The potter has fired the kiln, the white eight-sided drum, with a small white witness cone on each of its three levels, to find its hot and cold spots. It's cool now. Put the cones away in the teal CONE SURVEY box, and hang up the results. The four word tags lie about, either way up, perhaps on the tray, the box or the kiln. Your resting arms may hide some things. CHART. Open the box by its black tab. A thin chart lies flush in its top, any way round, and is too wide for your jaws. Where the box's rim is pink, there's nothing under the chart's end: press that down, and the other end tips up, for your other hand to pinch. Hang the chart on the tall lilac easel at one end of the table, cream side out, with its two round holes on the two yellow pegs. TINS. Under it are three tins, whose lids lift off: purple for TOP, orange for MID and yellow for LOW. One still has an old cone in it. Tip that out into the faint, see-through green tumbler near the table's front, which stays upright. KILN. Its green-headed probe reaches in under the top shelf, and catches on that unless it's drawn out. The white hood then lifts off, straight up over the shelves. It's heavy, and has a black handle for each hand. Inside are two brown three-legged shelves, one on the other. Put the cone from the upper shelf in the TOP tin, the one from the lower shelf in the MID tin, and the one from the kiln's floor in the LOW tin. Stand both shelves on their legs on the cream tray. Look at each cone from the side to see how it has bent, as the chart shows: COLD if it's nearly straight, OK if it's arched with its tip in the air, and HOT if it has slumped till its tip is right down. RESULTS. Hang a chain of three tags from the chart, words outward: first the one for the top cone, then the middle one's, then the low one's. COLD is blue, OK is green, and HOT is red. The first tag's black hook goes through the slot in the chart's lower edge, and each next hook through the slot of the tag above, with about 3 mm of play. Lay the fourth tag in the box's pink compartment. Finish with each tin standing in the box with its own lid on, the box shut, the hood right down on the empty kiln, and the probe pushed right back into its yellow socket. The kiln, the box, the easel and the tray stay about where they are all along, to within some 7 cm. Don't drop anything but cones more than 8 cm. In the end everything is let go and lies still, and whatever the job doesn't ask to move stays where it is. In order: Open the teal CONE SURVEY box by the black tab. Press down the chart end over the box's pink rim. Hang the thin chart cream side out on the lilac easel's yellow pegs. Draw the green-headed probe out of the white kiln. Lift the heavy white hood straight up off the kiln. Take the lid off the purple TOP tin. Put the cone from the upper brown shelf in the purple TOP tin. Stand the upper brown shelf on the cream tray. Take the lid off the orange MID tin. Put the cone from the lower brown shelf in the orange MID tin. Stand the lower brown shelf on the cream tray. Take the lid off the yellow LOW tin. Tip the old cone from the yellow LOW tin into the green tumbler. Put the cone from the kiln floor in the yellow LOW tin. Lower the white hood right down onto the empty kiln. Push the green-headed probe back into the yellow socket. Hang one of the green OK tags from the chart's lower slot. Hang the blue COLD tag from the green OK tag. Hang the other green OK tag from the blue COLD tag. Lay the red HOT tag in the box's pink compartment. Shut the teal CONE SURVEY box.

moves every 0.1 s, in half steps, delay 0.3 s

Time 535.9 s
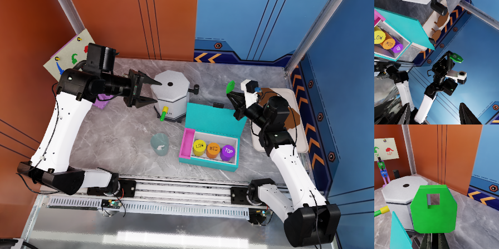C562 R538652367434511574574498567006 L480633351585550518529428563056

R443434487554480499500 L503498490
R439438484556478499500 L502496492
R435434480560476498500 L500494494
R447438481552480501500 L498494496
R441440477556478501500
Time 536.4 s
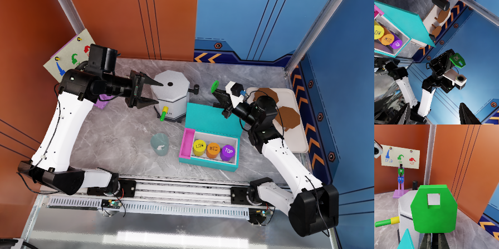C562 R526648366423499564563481575006 L481633350587548514528429565056

R436434476562478500500
R447438479554482503500
R440436475556480503500
R436424476564480504500
R447424479556482507500
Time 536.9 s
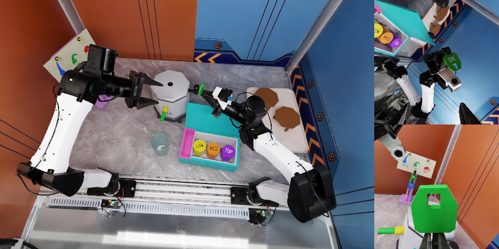C562 R512649363413492548547464580006 L481632350587547514528428564056

R447430479554482507500
R455434481551484509500
R451436483551484509500
R465440484543488509500
R473442486539492510500
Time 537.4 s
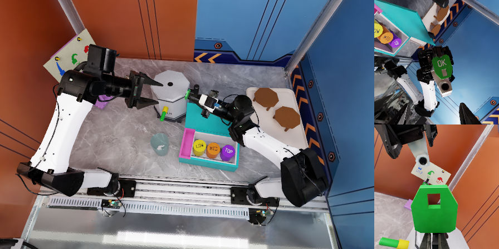C562 R500648360406486533535446577006 L481632350587547514528428564057

R477440487535494510500
R473444490533492510500
R477448491529494510500
R482452493527494510500
R481452491527496510500
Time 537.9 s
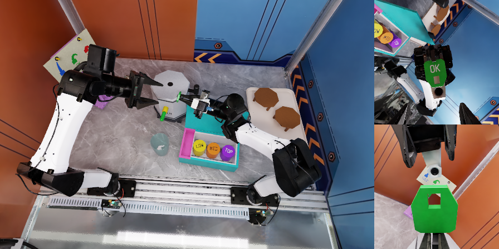C562 R494647359404484525529439573006 L481632350587547514528428564057

R482450493527496510500
R482450493527496510500
R488450495525496511500
R494450496523498511500
R498450496521500513500
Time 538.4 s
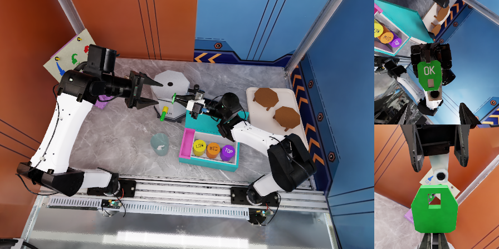C562 R489648358403484520525435572006 L481632350587547514528429564057

R500450496519500513500
R500452496519500513500
R500452498517500511500
R500458498515500509500
R500472498510500507500
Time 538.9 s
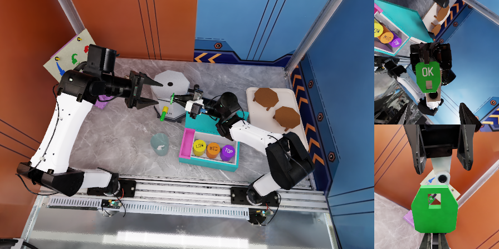C562 R489647358403483518525433570006 L481632350587547514528429564057

R500488498506500504500
hold
hold
hold
hold
